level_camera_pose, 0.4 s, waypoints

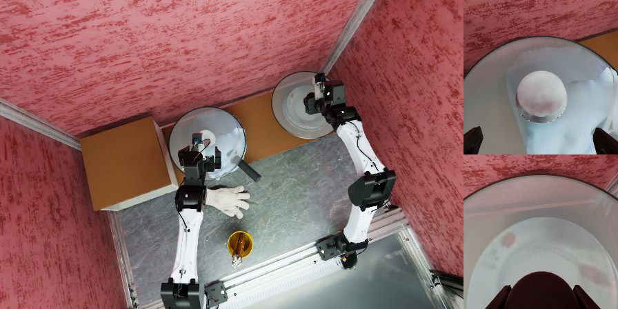R 325 894 477, -13 75 65, 98 -1 22, 48. L -117 836 245, 2 60 80, 100 0 -2, 97. Camera 1064, -1 97 26, 100 1 0
R581723369487575565598499522048 L471709311502560580600500498097

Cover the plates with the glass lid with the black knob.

R582726369487574566598500520003 L471709311502560580600500498099
